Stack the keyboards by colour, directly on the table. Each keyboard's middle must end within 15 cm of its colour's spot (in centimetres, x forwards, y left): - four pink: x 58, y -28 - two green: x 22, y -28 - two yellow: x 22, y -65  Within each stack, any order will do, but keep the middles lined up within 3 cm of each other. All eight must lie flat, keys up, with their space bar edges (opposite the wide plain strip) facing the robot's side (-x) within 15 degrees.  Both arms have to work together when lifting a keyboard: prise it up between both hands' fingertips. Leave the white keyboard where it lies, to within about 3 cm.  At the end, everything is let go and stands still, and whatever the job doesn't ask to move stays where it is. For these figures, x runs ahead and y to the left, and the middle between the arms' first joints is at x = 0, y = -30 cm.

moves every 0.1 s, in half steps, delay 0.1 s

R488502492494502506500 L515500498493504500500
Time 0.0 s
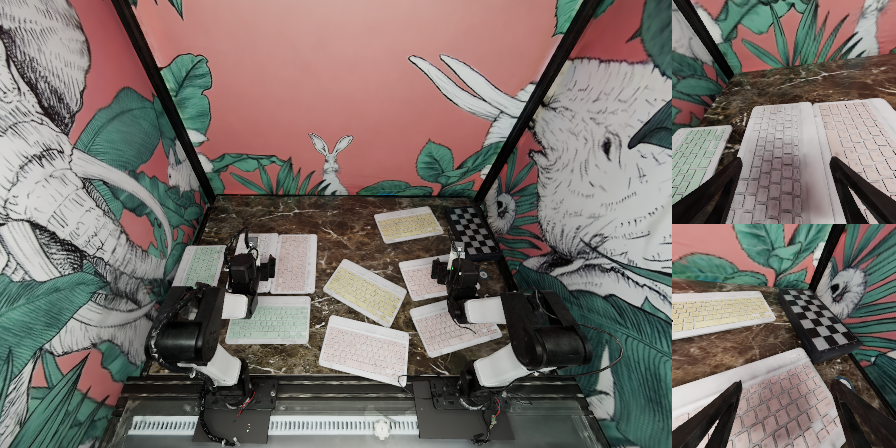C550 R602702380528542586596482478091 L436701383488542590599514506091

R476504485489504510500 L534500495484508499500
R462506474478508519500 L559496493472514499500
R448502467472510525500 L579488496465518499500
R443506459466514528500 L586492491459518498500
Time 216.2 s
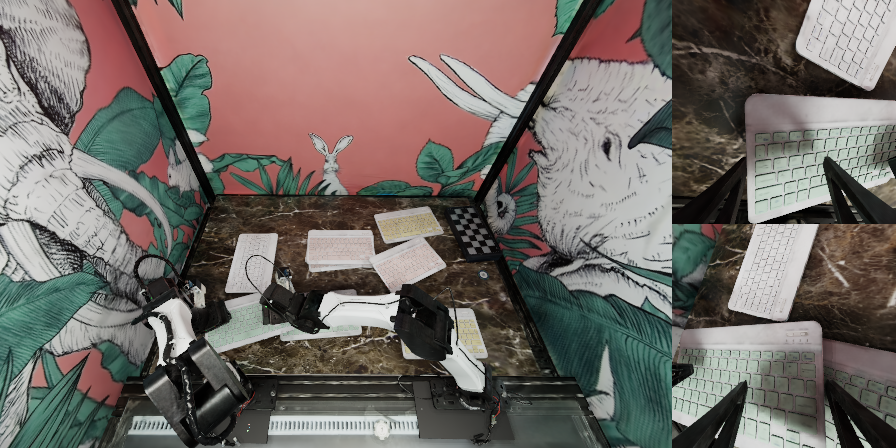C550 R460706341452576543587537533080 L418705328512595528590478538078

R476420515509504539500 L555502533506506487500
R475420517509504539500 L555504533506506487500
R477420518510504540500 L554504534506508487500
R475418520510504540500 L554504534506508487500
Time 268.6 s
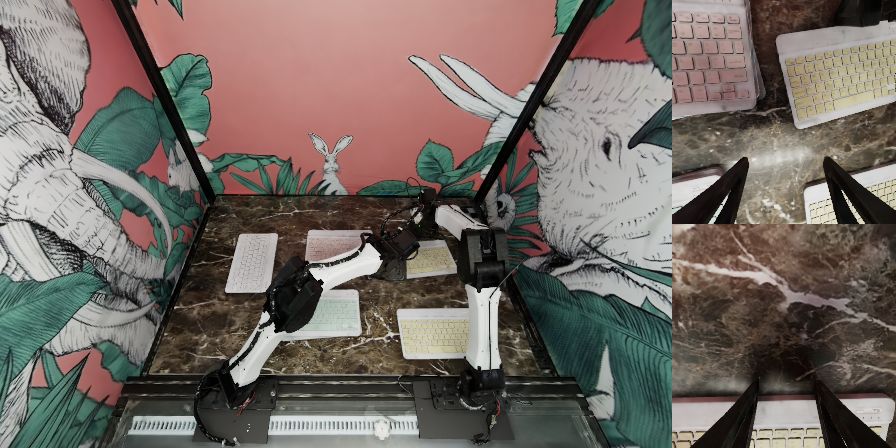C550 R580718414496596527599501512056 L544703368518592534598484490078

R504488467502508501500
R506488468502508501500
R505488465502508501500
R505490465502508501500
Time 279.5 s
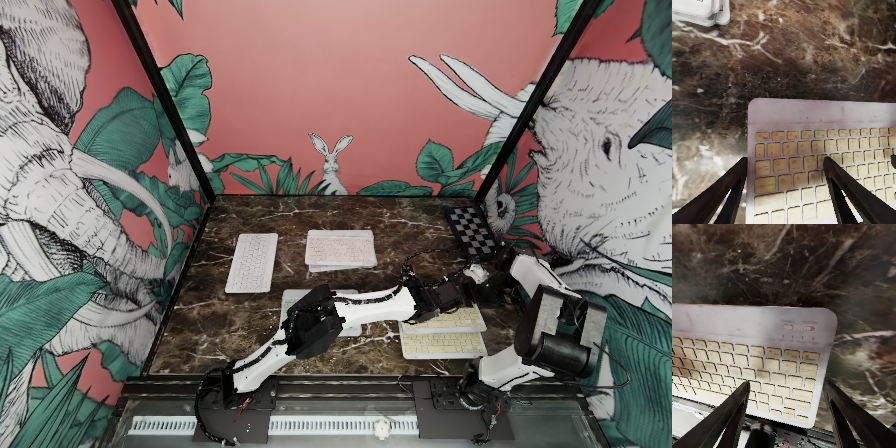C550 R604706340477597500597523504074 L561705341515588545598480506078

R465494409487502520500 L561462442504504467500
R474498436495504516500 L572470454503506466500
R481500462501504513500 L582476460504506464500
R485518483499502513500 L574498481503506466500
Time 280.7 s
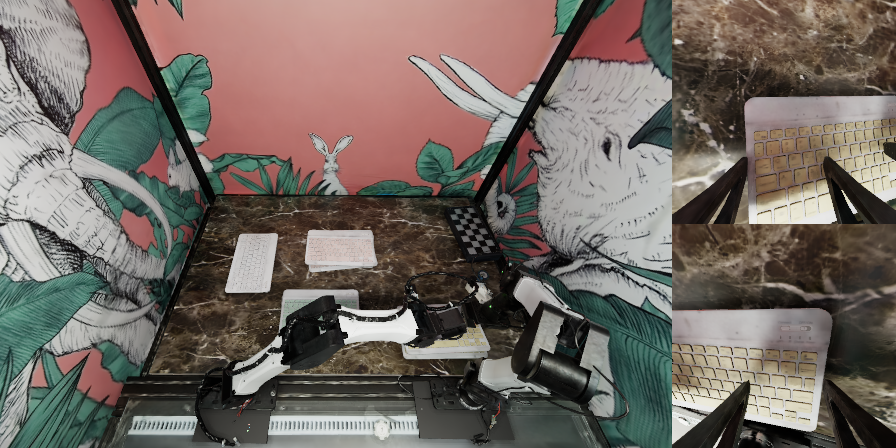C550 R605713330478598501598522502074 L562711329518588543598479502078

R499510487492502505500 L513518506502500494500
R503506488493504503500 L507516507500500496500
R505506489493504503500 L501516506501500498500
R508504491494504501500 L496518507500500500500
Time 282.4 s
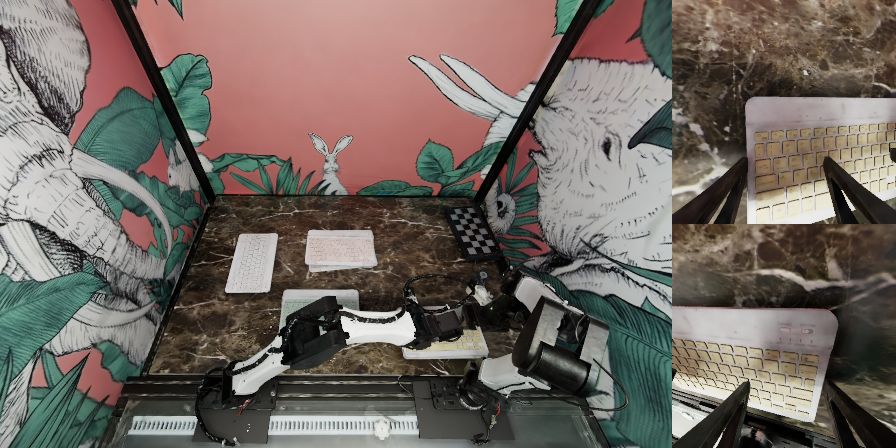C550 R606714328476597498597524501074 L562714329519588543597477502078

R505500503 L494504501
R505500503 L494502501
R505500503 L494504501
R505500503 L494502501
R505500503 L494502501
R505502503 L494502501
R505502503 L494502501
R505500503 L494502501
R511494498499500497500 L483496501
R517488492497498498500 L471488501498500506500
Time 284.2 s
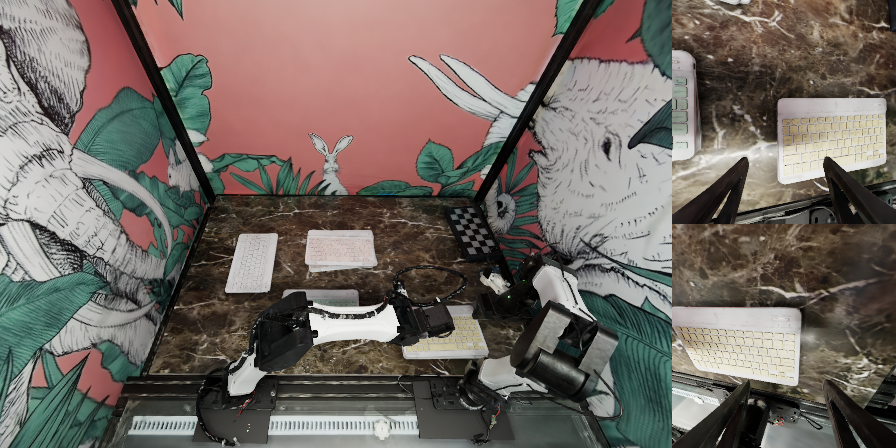C550 R612698331478598500598522501074 L550697326520588543597477501078

R495458475492498505500 L451466488498498506500
R491478477493498503500 L466498490498498511500
R492492483 L479512492498498511500
R496494488 L485512493497498508500
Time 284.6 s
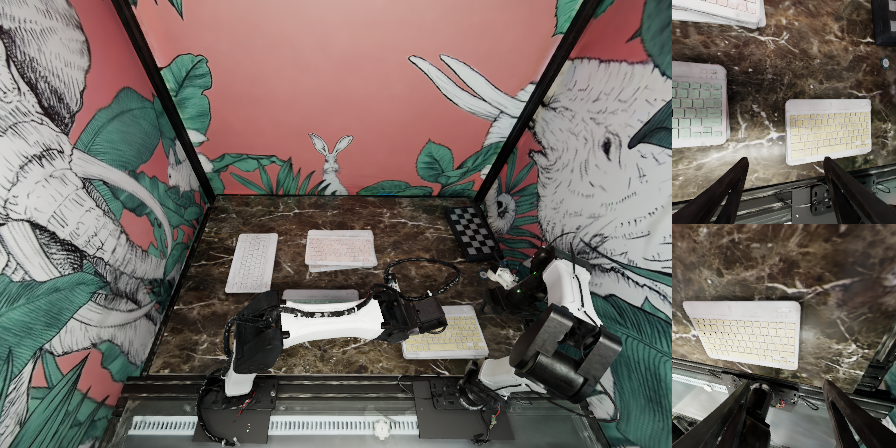C550 R613691329476597498597524501074 L544689325521587544597476501078

R498496492 L489510495498498506500
R499496494 L490510496
R499496494 L492510497
R499498497 L494508498
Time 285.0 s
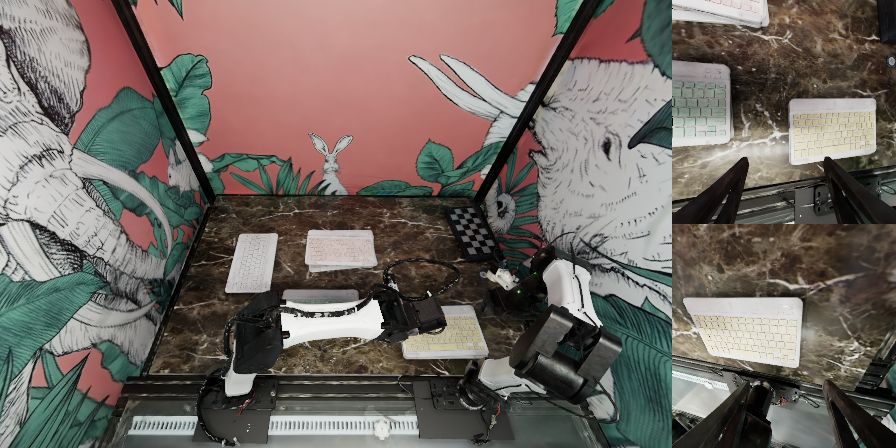C550 R612691328476597497597524501074 L543689325519588543598478501078

L496506500
L498506499
L500504500
hold
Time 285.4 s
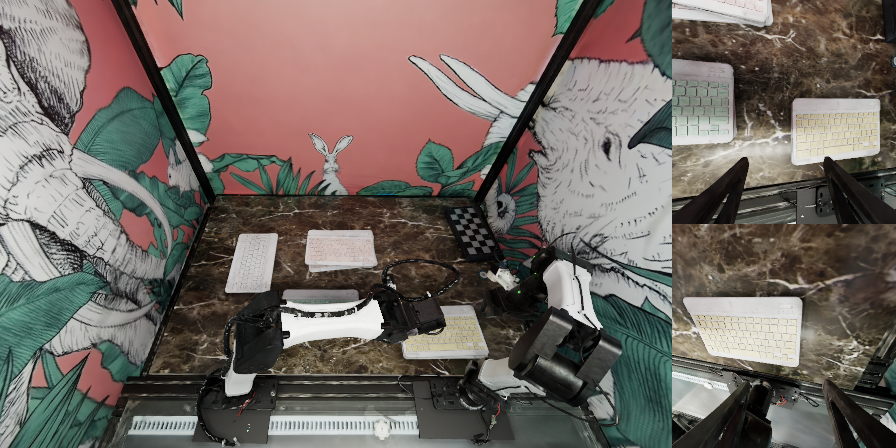C550 R612691328477597498597523502074 L542690325518588543598479502078

hold
hold
hold
hold
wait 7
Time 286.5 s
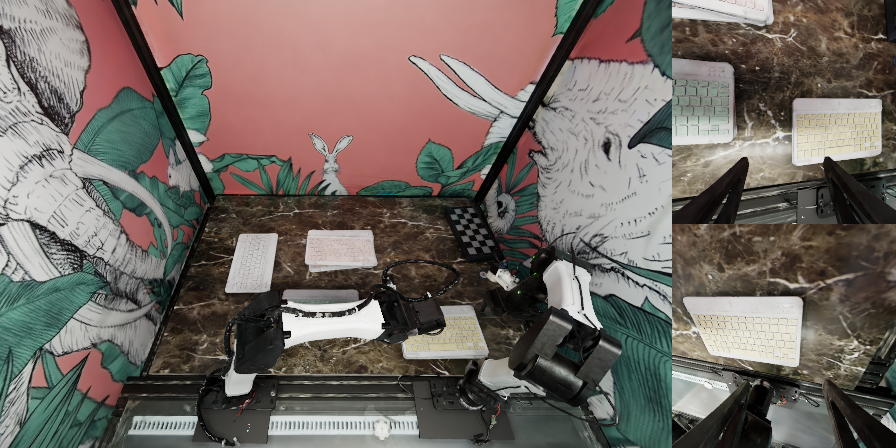C550 R612691328477597497597523501074 L542690325517588543598480503078

hold
hold
hold
hold
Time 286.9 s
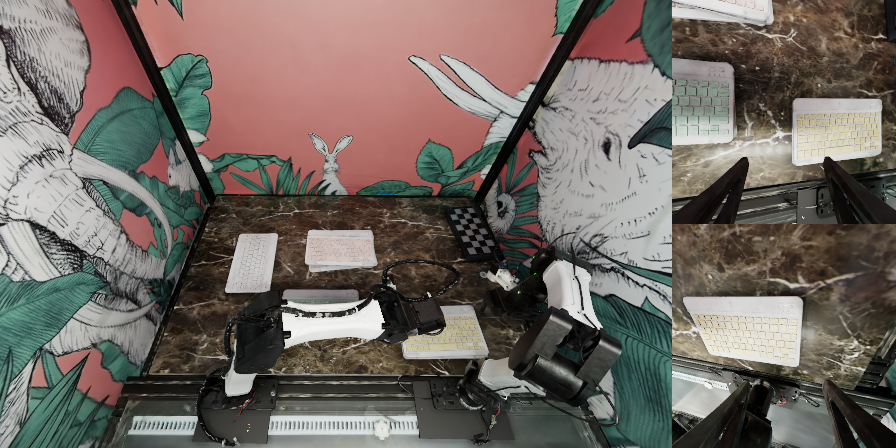C550 R612691328477597497597523501074 L542690325517588543598480503078

done
